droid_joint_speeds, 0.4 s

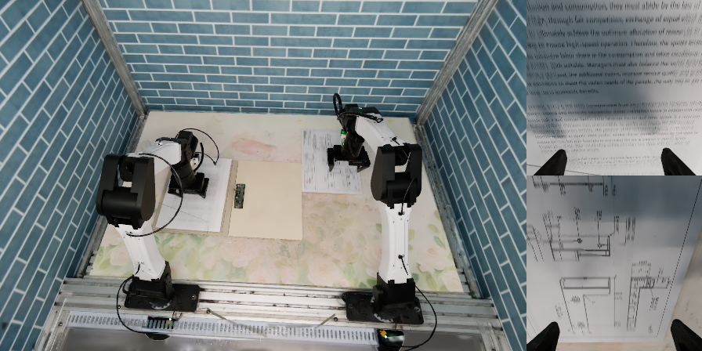R joints 8 136 116 -71 0 7, 450 -240 45, -2 0 -100, 1 -100 0, 91. L joints -4 107 69 -51 0 -3, 326 279 35, 0 0 -100, -3 -100 0, 77. Camera -181 3 906, 56 4 -82, 5 -100 -1

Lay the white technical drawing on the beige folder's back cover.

[0.00, 0.00, 0.00, 0.00, 0.00, 0.00, 0.00, -0.27, -0.47, -0.01, -0.19, -0.07, -0.27, 0.67]
